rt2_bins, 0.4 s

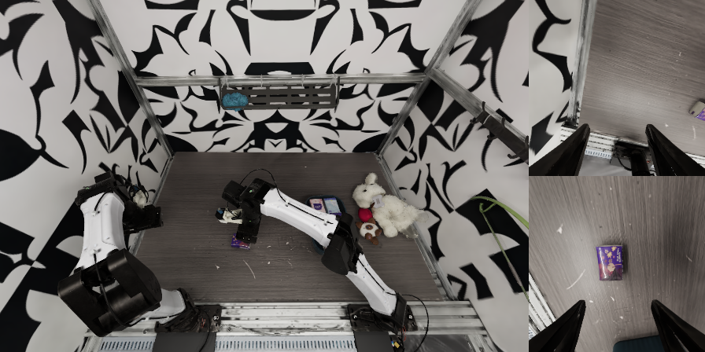R 258 122 107, 3 14 -99, 99 -17 0, 81. L 244 453 163, 14 3 -99, 26 -97 1, 70. Camera -54 65 801, 63 0 -78, 0 -100 0

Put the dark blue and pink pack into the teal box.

0 128 135 119 129 127 139 16 128 128 128 128 128 128 46
